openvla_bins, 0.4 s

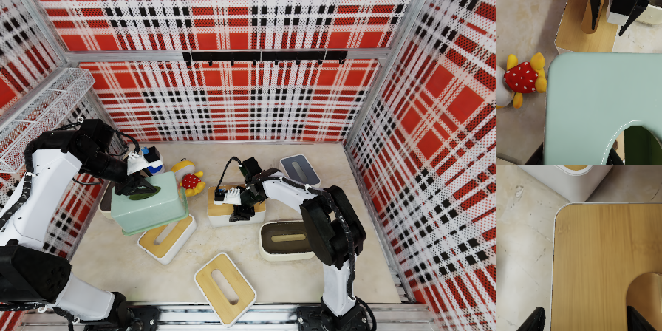R -60 167 788, -60 55 58, -10 -77 63, 63. L -288 55 643, 53 39 75, 32 73 -60, 37. Camera 795, -1 -64 -77

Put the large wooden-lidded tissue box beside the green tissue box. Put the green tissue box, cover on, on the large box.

145 110 109 127 135 135 170 134 127 130 128 130 128 0
